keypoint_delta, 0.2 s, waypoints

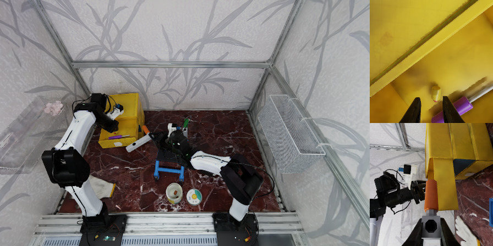R -159 667 462, -84 14 53, 16 99 -2, 22. L -382 705 541, 4 94 33, 88 13 -47, 29. Camera 903, 1 77 64, 100 -1 0

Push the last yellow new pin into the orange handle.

R500500500501507500499494500 L503516498497505486489504490
